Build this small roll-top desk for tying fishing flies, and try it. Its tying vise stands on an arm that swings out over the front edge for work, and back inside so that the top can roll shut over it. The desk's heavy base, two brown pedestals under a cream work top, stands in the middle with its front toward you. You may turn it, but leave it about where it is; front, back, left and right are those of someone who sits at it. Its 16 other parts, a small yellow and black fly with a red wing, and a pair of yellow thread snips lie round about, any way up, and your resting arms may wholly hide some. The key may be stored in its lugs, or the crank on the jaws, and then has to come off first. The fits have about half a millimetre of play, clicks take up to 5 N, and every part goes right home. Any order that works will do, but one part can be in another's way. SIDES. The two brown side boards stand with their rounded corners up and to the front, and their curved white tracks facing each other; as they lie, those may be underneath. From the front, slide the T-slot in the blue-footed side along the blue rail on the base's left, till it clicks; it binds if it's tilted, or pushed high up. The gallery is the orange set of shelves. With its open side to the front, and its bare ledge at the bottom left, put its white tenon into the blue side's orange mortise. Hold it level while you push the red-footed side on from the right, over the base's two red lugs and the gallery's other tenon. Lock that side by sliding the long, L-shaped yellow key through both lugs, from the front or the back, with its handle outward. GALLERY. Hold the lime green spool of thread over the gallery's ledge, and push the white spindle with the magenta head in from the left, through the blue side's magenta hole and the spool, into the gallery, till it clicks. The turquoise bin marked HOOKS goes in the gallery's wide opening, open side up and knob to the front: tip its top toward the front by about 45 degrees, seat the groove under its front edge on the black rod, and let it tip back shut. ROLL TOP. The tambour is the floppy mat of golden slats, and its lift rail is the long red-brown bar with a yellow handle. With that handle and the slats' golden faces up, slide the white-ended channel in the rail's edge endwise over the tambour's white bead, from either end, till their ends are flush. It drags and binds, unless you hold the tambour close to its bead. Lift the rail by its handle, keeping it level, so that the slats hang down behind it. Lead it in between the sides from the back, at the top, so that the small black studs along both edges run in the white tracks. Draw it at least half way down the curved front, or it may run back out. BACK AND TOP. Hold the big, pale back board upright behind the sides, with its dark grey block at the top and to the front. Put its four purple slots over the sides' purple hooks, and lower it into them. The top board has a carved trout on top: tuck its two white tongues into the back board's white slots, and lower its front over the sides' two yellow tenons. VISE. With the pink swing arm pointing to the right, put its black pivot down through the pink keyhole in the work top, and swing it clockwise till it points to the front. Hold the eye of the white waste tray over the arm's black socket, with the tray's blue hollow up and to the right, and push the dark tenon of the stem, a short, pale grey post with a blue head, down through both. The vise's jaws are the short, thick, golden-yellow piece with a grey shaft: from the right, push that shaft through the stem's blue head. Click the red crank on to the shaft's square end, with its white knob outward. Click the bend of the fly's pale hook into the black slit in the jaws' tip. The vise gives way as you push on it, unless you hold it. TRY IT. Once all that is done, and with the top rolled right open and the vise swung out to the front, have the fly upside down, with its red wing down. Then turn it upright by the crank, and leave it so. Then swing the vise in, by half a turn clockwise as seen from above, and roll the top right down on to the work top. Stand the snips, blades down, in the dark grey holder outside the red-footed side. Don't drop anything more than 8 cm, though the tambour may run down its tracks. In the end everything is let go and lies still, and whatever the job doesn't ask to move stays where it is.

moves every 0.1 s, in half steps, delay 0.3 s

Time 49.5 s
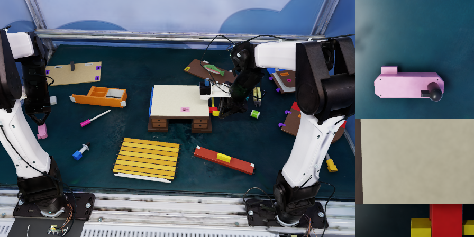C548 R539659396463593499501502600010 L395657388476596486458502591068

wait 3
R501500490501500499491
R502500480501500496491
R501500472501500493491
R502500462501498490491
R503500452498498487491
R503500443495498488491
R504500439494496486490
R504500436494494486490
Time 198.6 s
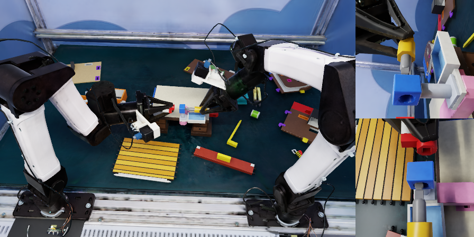C548 R521637382429570495506514599018 L503637384598500519502600490017

R496502507
R496502507
R496502507
R496502507
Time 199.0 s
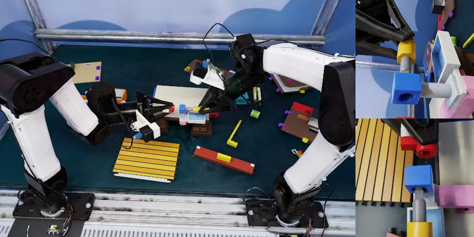C548 R521637382429570495506514599018 L503637384598500519502600490017

R497502506
R499500504
R499498504
hold
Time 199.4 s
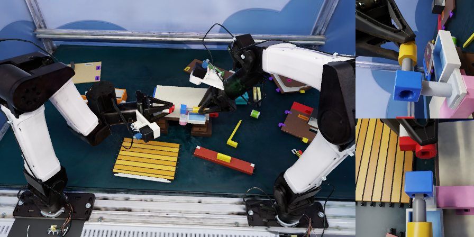C548 R520638382429570494506514599018 L503637384598500519502600490017

hold
hold
hold
L504500498501502501490
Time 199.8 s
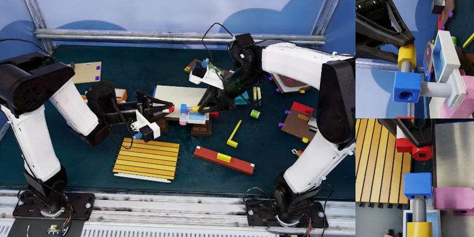C548 R520637383429570495506513599018 L503637384598500519502600490017

L508500497
L512500495
L512500495500504503490
L513502498
L511502499
L513502498
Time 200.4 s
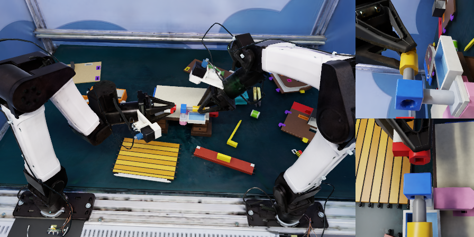C548 R520637383429570495506513599018 L505636383599500517502600491017

L511504499
L507504504
L503504506
L499506504
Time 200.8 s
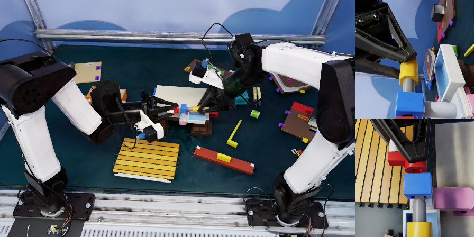C548 R520637383429570495506513599018 L507636382599500515501600491017

L500506503
L500506503
L500506503
L499504501
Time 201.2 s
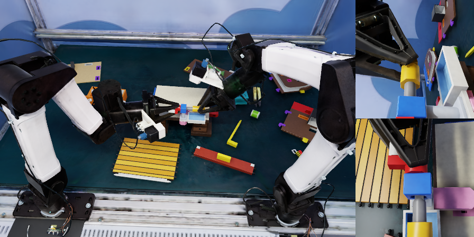C548 R520637383429570495506513599018 L508636382599500515501600491017

hold
hold
hold
hold
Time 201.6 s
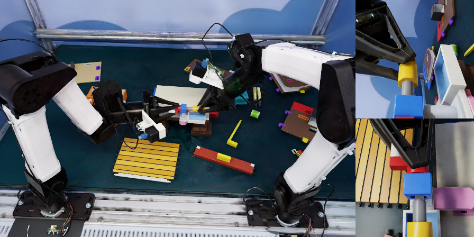C548 R520637383429570495506513599018 L508636382599501516500600491017

hold
R499500499
R494500497
R492500500
R489500501
R490500502
R490500502500504500490
R490500502
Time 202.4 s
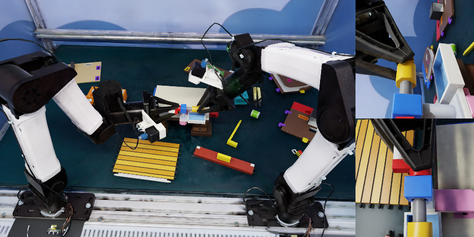C548 R520637382429570494506514599018 L508637383599502516500600491017

R490500502 L501500499
R490500502
R489498501
R487498502501500501490 L500500500503502500490
